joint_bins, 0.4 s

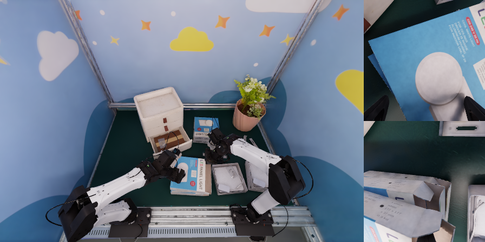R joints 31 92 65 -52 -18 38, 248 -95 100, 1 36 -93, -9 -93 -36, 0. L joints -47 66 40 -28 5 -20, 192 76 112, 33 -48 -81, -53 -81 26, 92. Camera -127 59 897, 65 -1 -76, 0 -100 1

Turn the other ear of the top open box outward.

128 128 128 128 128 128 1 128 129 128 128 128 128 255
